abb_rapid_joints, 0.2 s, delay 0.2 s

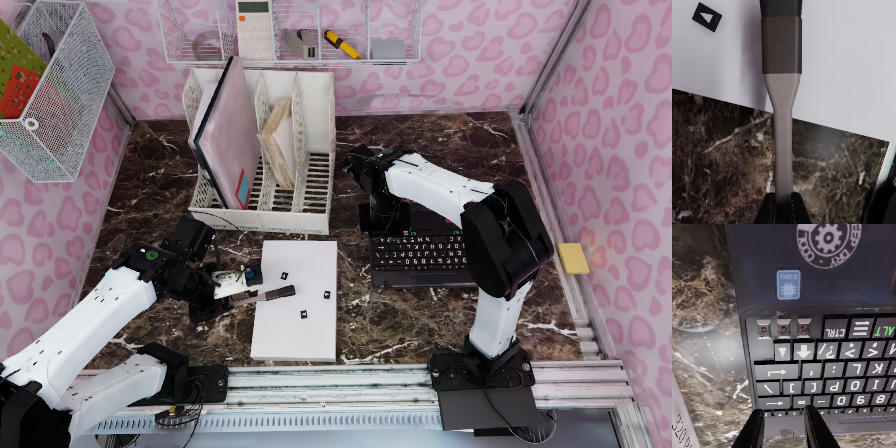R joints 32 105 78 -65 2 34, 279 -132 82, -2 -5 -100, -3 -100 5, 25. L joints -24 58 39 -60 14 53, 140 195 91, 4 -29 -96, -98 -20 2, 10. Camera -137 -27 875, 50 0 -87, -4 -100 -2
T_ROB_R: MoveAbsJ [32.2,105.2,78.2,-64.6,1.9,34.5], vmax, fine, tool0;
T_ROB_R: g_MoveTo 24.9;
T_ROB_L: MoveAbsJ [-24.4,58.3,38.5,-60.3,13.7,52.8], vmax, fine, tool0;
T_ROB_L: g_MoveTo 9.7;

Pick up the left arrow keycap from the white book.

T_ROB_R: MoveAbsJ [41.4,101.7,79.0,-67.5,0.8,48.0], vmax, fine, tool0;
T_ROB_R: g_MoveTo 26.0;
T_ROB_L: g_MoveTo 0.0;
